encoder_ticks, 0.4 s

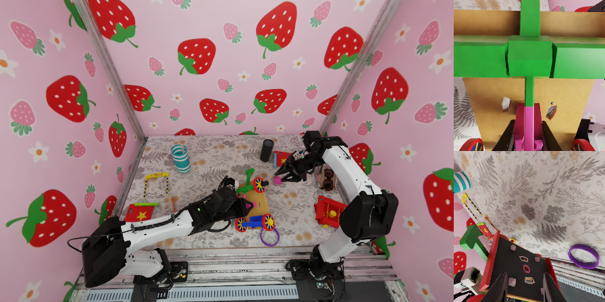R joints 5 95 90 -79 -37 32, 304 -181 214, 5 62 -78, -42 -70 -58, 37. L joints -59 74 43 0 4 -60, 194 -36 169, 39 -76 -52, -21 -63 75, 24. Camera -132 66 863, 67 -2 -74, -2 -100 1
2102,3128,3073,1147,1624,2408,37,1373,2892,2542,2043,2088,1369,24

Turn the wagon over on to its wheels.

2099,3170,3103,1150,1501,2622,36,1354,2963,2501,2334,2055,1359,0
